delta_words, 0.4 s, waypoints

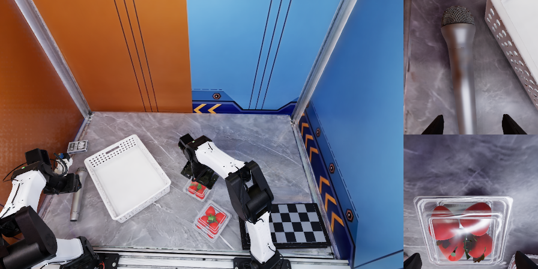R -16 846 444, 1 100 0, 87 -1 -50, 93. L -524 814 408, -3 95 31, 99 -1 11, 58. Camera 920, -1 77 64, 100 1 0

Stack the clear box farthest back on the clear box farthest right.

R left 5 down 15 away 1 tipaway 0 open 1 L left 7 up 33 near 1 tipaway 8 ccw 3 tipleft 2 open 1
